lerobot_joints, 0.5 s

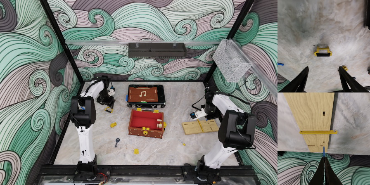R joints -12 100 72 -57 16 -109, 313 -416 91, 3 -28 -96, 99 11 0, 3. L joints -4 126 106 -71 0 18, 420 275 75, -1 0 -100, -38 -93 0, 74. Camera -139 40 871, 65 1 -76, 0 -100 0
{"right_j1.pos": -11.8, "right_j2.pos": 100.3, "right_j3.pos": 72.2, "right_j4.pos": -57.4, "right_j5.pos": 15.7, "right_j6.pos": -109.0, "right_grip.pos": 3, "left_j1.pos": -4.1, "left_j2.pos": 125.6, "left_j3.pos": 105.7, "left_j4.pos": -71.1, "left_j5.pos": 0.1, "left_j6.pos": 18.2, "left_grip.pos": 80}

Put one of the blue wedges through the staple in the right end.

{"right_j1.pos": -8.3, "right_j2.pos": 98.2, "right_j3.pos": 74.6, "right_j4.pos": -62.8, "right_j5.pos": 14.2, "right_j6.pos": -103.3, "right_grip.pos": 0, "left_j1.pos": -4.1, "left_j2.pos": 125.6, "left_j3.pos": 105.7, "left_j4.pos": -71.1, "left_j5.pos": 0.1, "left_j6.pos": 18.2, "left_grip.pos": 80}
